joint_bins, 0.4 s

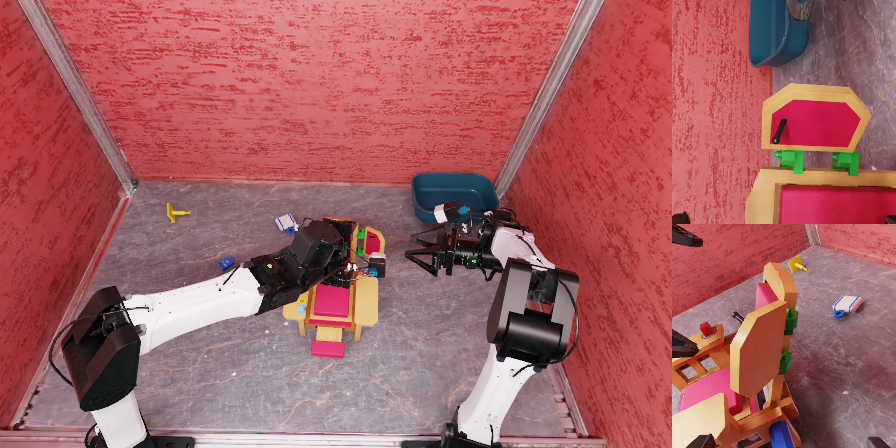R joints -16 112 80 -55 -79 -67, 393 -242 172, 28 94 -20, 88 -33 -34, 65. L joints -52 104 80 -4 -14 63, 363 -98 212, 71 -53 -46, -55 -2 -84, 86. Camera -117 -55 872, 63 -1 -78, 1 -100 2

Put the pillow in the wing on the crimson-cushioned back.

128 128 128 128 128 128 191 149 110 122 106 150 114 247
